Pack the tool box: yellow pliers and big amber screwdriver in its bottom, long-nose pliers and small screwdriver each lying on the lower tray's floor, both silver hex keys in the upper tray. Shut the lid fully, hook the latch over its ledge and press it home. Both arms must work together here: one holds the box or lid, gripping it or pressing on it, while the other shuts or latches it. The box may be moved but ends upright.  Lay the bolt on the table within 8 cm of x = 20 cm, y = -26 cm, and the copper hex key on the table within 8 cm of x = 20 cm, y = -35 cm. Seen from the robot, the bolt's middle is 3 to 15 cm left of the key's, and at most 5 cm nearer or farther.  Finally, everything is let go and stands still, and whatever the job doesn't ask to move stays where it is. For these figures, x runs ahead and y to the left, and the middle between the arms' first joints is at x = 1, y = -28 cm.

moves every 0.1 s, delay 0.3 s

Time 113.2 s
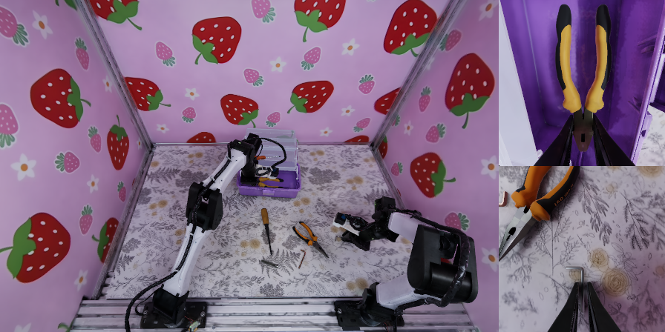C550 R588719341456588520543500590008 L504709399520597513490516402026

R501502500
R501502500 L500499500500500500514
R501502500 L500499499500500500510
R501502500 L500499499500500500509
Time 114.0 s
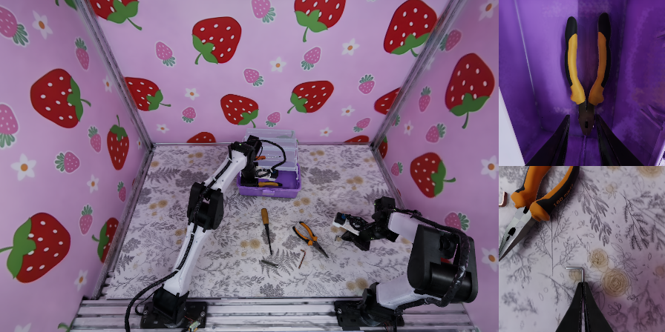C550 R588719341456588521543500590003 L504712400520597512490515402036

R501502500 L499500497
R501502500 L500500497
R501502500 L500500497
R501502500 L499500497
R502502500 L499500498
R501502500 L499500498
R501502500 L500500498
R501502500
R501483499 L500479498503500499500
R501464499 L499459498505500497500
R501442499 L499437498510500495500
R501424502 L500419499516500492500
R495428504502500500497 L503428498515496491500
R489441503500499501497 L505445498512492491500
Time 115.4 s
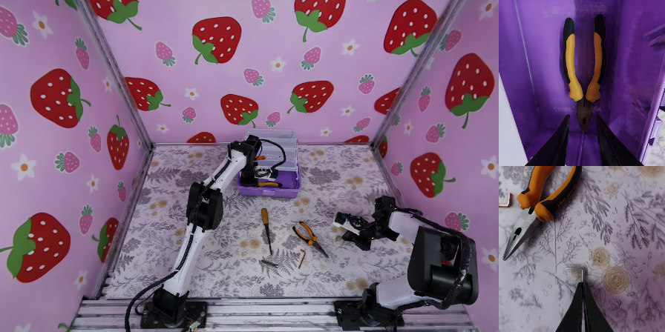C550 R589716341458588519543501590003 L503709398520597512490514402036

R486452503498499501497 L508464501509489491500
R484457511500500499497 L509486500504486493500
R484459519503500498497 L511495498502484493500
R483463524504501498497 L513495498501483493500
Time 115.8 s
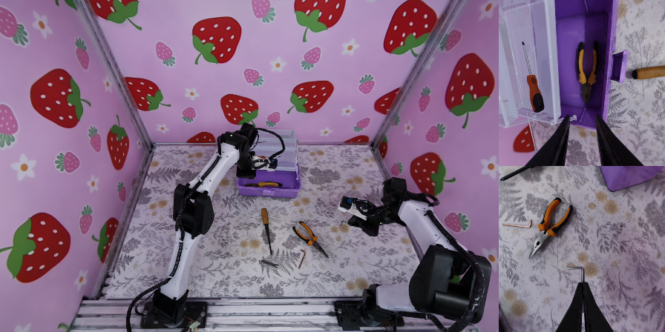C550 R588696346459588524541494591003 L502688395525594523495525403035

R489474518502502499497 L511490502504486494500
R490473520503502498497 L510487504505485494500
R489470523504502498497 L508489503504484494500
R485463530506501497497 L508491500503482494500
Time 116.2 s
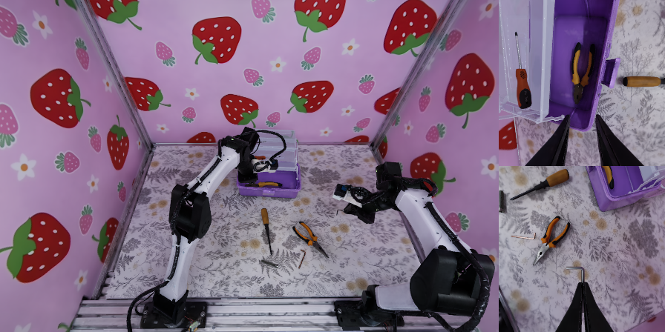C550 R582685352461588526538490592003 L503690390525595521508519402035

R489469523506501498497 L509490503504486495500
R489473524506501498497 L509491503504485495518
R488476526506501498497 L509491503504484495518
R483472535508500498497 L508493499502482495510
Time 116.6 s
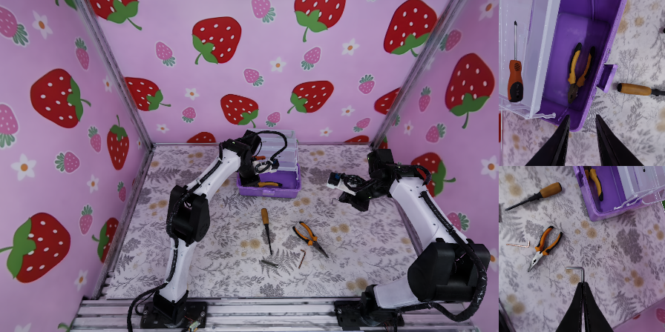C550 R578678360464589528537486592003 L503691387525595521522516404035

R487475528508501498497 L508491502504486495500
R488478529509501498497 L509491503504485495500
R487480533511502498497 L509492502504484495500
R482480543513501498497 L509493500503482495500
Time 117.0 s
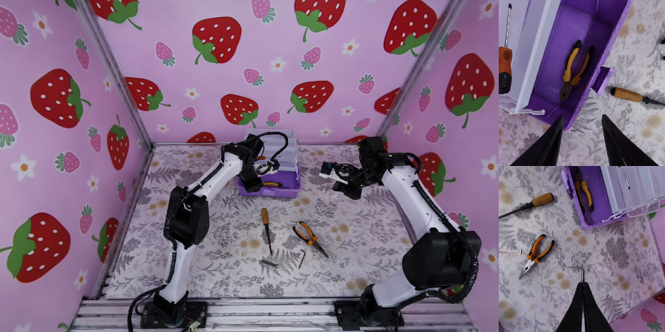C550 R573674368466589531536482592003 L504693384523595520535511407053

R486480536512501500497 L508492502504486495500
R486480538513501500497 L508492502504485495500
R486479541514501500497 L508492502504484495500
R480479548516500500497 L509493500503482495500
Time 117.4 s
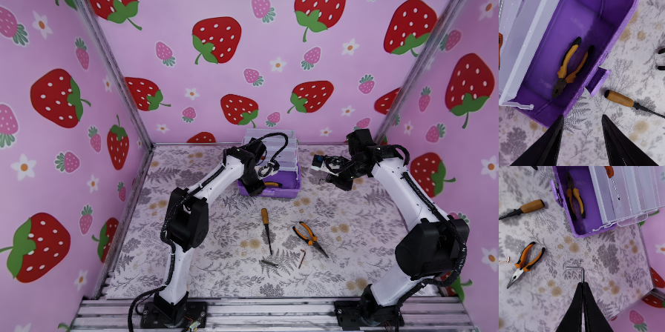C550 R568673377469588535534476591003 L505694380522595520547508412053

R484480539514500501497 L509492502504486495500
R485479539514501501497 L509493502504485495500
R484477542515501501497 L508494502504484495500
R479475550517501501497 L509494500504482495500
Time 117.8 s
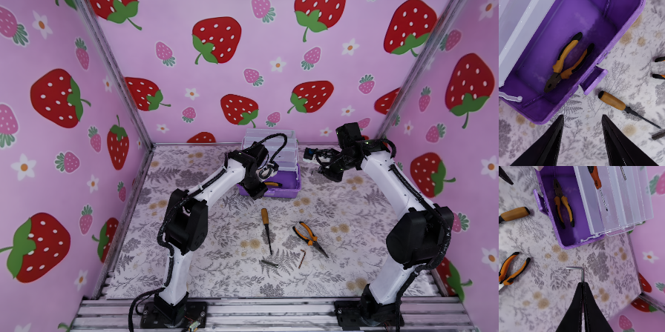C550 R563673387470586541533469589003 L506695377521596520559504419053

R483477540515501502497 L509493502505486495500
R484479539515501502497 L509493502505485495500
R484479542516501503497 L508493502505483495500
R480478550518501503497 L508495500504481495500
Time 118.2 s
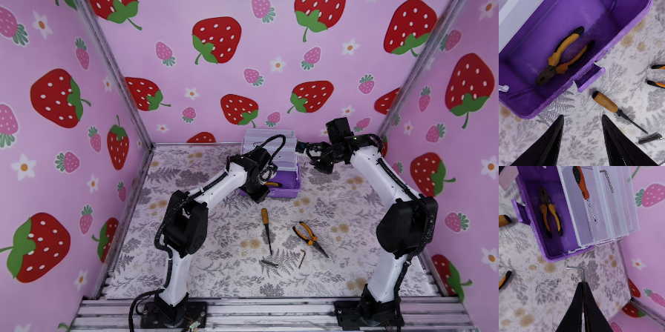C550 R558673397471583547532462587003 L507697373520596519569500428053

R483478541515500503497 L508493503505485495500
R483480540515500504497 L509494503505485495500
R483479542516501505497 L508494503504484495500
R479480549518501505497 L509495500504482495500
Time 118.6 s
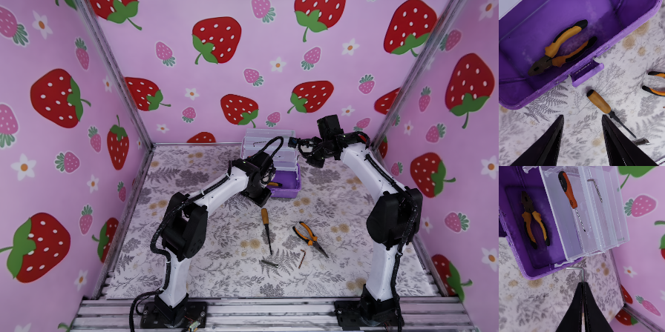C550 R553675407471580553532456584003 L508698370519596520578497438053

R482480540516500505497 L508494502504485496500
R482481540516500505497 L508495501505484495500
R482479542517500505497 L508495501505483495500
R479478549519501506497 L508496499504481495500
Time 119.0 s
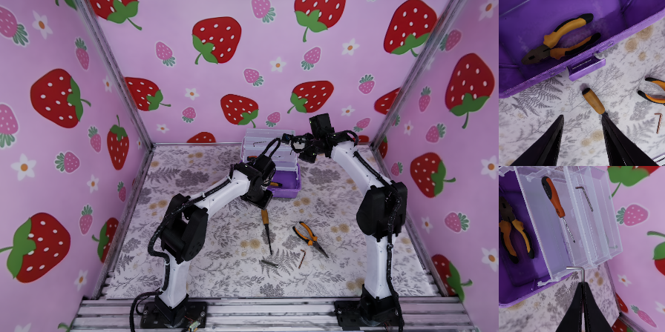C550 R548678417470576558532451581003 L509699367519596520586494449053

R483478539517501506497 L508494503505485496500
R484478535516500505497 L508496501505483495500
R486475533515500505497 L507497499504481495500
R486471534516500506497 L508497499504482495500
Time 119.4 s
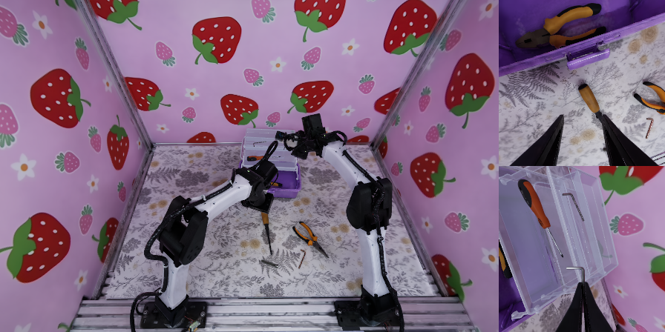C550 R543682427469571563532445577003 L510700363518596520592491462053

R491475526513501505497 L510496498504480495500
R495478516510501504497 L509497499504480495500
R497473512510501503497 L508498498504480495500
R497467512511501504497 L506496503505485496500
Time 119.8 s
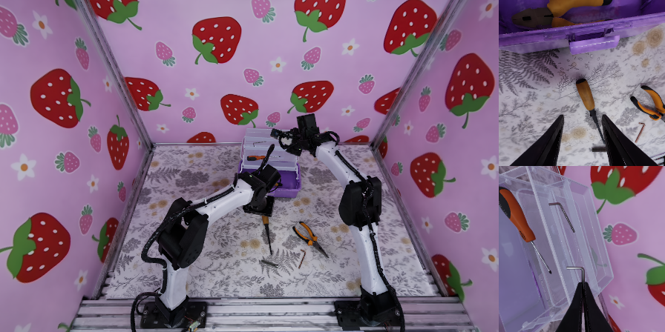C550 R539683435467566568533441574003 L511702359517597520597488477053

R497467511510500504497 L506495504506486496500
R497469510509500504497 L506494505506487496500
R497471509508500503497 L506495503505487496500
R498478506506500503497 L507496502505487496500
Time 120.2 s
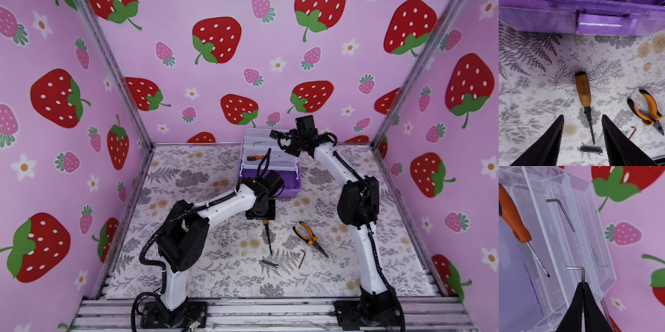C550 R539685436467565568533440573003 L512704356515597521599486492053

R499489503503500502497 L507497502505487496500
R500497500 L506496504505490497500
L505494507506493498500
L504493510506495498500
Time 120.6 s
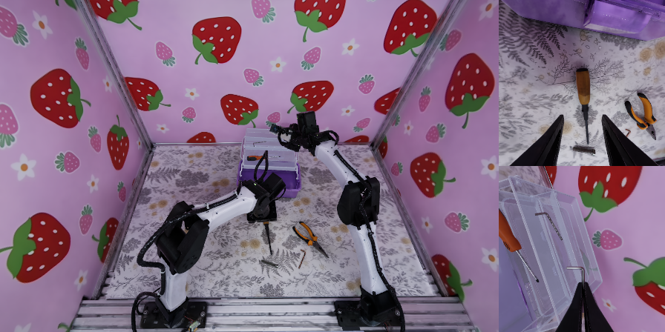C550 R538678438466559573535436568003 L513704354515597521599484503053

L504493510507497499500
L504493509507497499500
L504493509507498499500
L504494508505499499500
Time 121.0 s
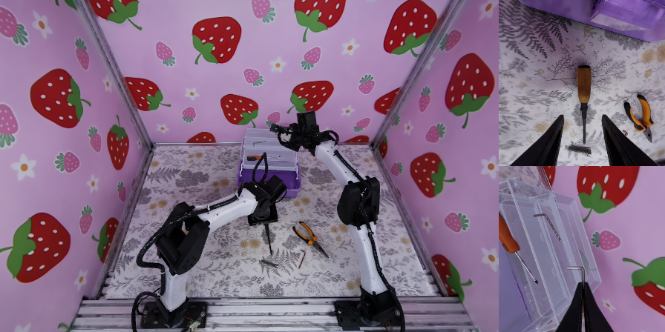C550 R538677439466559573536436568003 L513705353515597522598483508053

L502496506503499499500
L501498504
L501499502
hold
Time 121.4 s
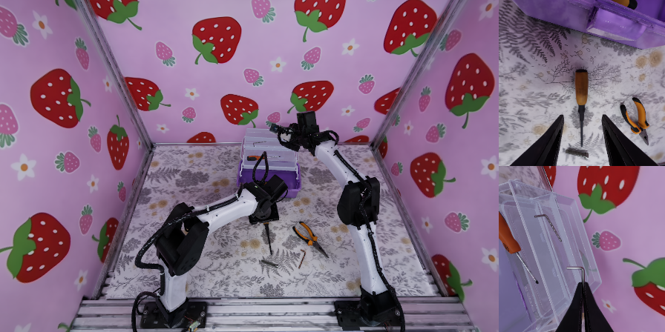C550 R537677439465559573536436568003 L514703354515595526598482509053

hold
hold
R500510501 L501511503
R500518503 L502521505
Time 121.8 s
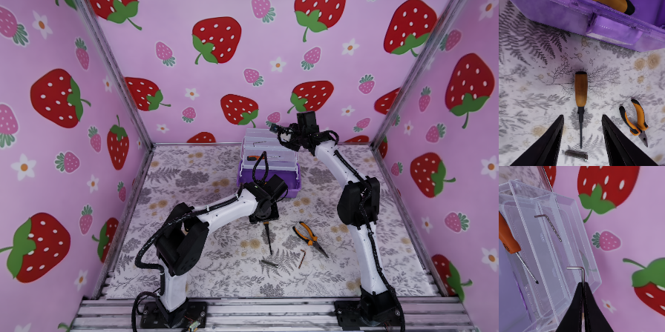C550 R537677439465559573536436568003 L514703355515595527598482510053

R500521505 L502528506
R499512506 L500528504
R498508507 L499530504498500502500
R498510507 L499530503498501502500
R499515506 L498530502498501503500
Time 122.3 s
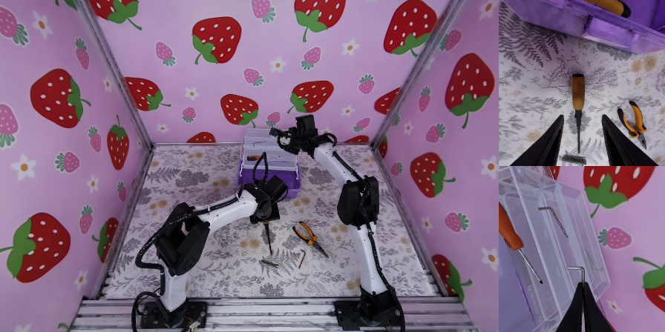C550 R538683438465561572535438570003 L516705356517594529597479509053

R499517505 L498529502497501503500
R498515504 L497525501497501503500
R498516504 L497523501497501503500
R499517504 L496524501497501503500
